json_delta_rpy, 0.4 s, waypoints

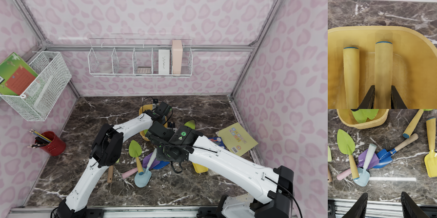R 206 -76 201, 30 11 -95, -4 -99 -12, 50. L 518 -13 37, 66 11 -74, 11 -99 -4, 21. Camera -45 -59 803, 64 -1 -77, -1 -100 0

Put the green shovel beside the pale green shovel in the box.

{"right": {"position": {"x": 0.7, "y": 0.1, "z": 0.2}, "rotation": {"roll": -0.4, "pitch": -0.3, "yaw": 0.0}}, "left": {"position": {"x": -1.3, "y": 3.1, "z": -8.7}, "rotation": {"roll": 1.0, "pitch": 1.1, "yaw": -0.2}, "grip": 0.00}}
